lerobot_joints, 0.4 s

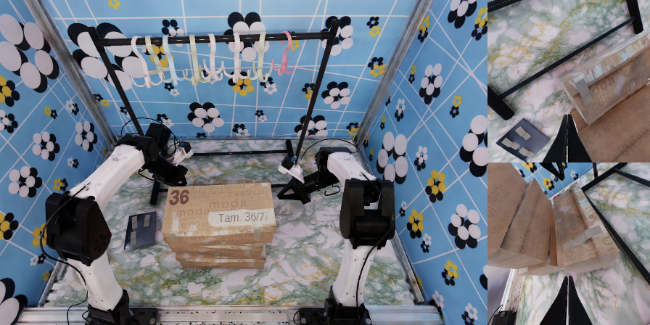R joints -1 114 86 -74 -57 -74, 344 -171 145, -10 84 -54, 89 -17 -42, 0. L joints -13 106 95 -64 19 11, 382 159 166, 15 -37 -92, -47 -84 26, 0. Camera -118 -51 879, 64 1 -77, 0 -100 -1
{"right_j1.pos": -1.0, "right_j2.pos": 114.1, "right_j3.pos": 86.3, "right_j4.pos": -74.0, "right_j5.pos": -57.0, "right_j6.pos": -74.3, "right_grip.pos": 0, "left_j1.pos": -13.1, "left_j2.pos": 106.3, "left_j3.pos": 95.0, "left_j4.pos": -63.8, "left_j5.pos": 19.3, "left_j6.pos": 10.7, "left_grip.pos": 0}

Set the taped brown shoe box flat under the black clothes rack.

{"right_j1.pos": -1.1, "right_j2.pos": 119.2, "right_j3.pos": 92.7, "right_j4.pos": -79.5, "right_j5.pos": -52.6, "right_j6.pos": -82.7, "right_grip.pos": 0, "left_j1.pos": -6.4, "left_j2.pos": 109.3, "left_j3.pos": 88.9, "left_j4.pos": -60.8, "left_j5.pos": 32.7, "left_j6.pos": 39.0, "left_grip.pos": 0}
